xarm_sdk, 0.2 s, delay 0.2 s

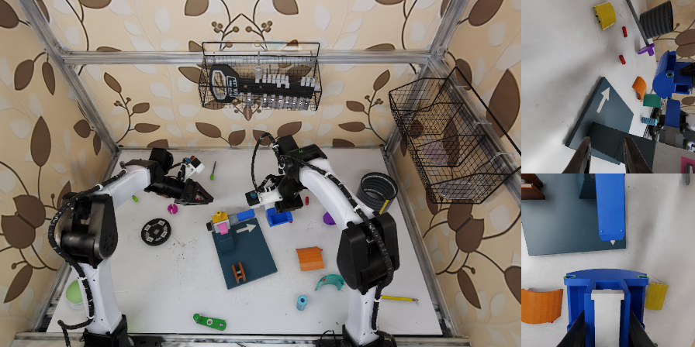R 357 -106 169, 8 28 -96, 94 29 17, 32. L 405 115 125, 0 -83 -56, -34 -53 78, 28. Camera -112 -78 901, 63 3 -78, 2 -100 -2
right.set_servo_cartesian([356.5, -105.5, 168.8, 170.0, -14.1, 109.7])
right.set_gripper_position(299)
left.set_servo_cartesian([405.2, 114.6, 125.0, 125.6, -16.7, -11.3])
left.set_gripper_position(257)

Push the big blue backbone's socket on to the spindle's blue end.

right.set_servo_cartesian([356.3, -84.5, 158.5, 171.2, -15.1, 112.5])
right.set_gripper_position(0)
left.set_servo_cartesian([405.1, 114.4, 125.2, 125.5, -16.7, -11.3])
